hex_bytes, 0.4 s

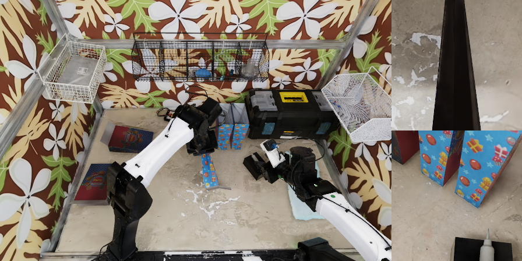R 253 710 425, -40 55 73, 83 -11 54, 52. L 38 670 435, 20 97 16, 97 -22 13, 26. Camera 878, 0 78 62, 100 0 0

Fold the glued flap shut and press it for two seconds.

87164D6C282A8EF6C5751800800800800800800C27
